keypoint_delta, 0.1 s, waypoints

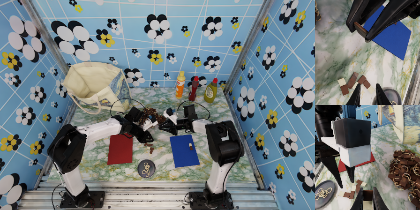R 15 763 463, -96 29 4, 11 25 96, 13. L -46 795 406, 62 78 0, 50 -40 -77, 24. Camera 886, -1 77 63, 100 1 0

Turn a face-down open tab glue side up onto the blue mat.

R541488464538581512553589492 L533508473428551511408535485
